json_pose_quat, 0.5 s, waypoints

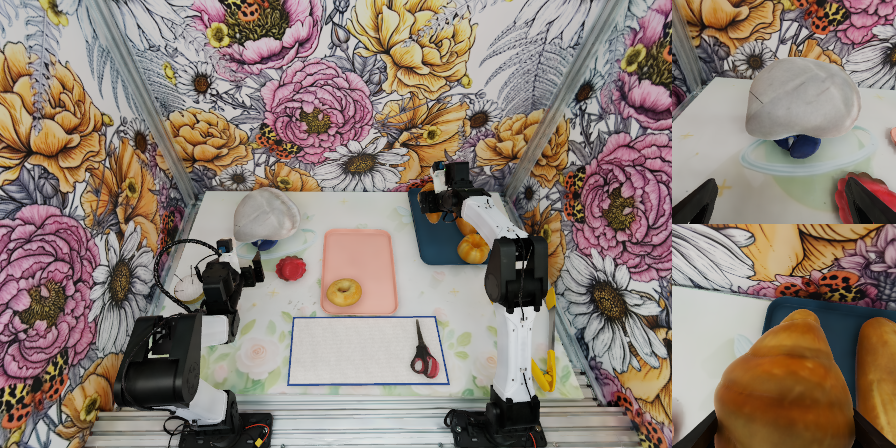R 612 -254 116, 69 9 -72, 15 -99 1, 77. L 399 319 120, 96 1 -27, 3 -100 6, 93. Camera -131 53 886, 65 0 -76, 0 -100 -1
{"right": {"position": [0.612, -0.254, 0.116], "rotation": [0.022, -0.924, -0.070, -0.375], "gripper": 0.077}, "left": {"position": [0.399, 0.319, 0.120], "rotation": [0.016, 0.796, 0.029, 0.604], "gripper": 0.093}}

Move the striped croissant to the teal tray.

{"right": {"position": [0.637, -0.273, 0.072], "rotation": [0.037, -0.925, -0.099, -0.365], "gripper": 0.071}}
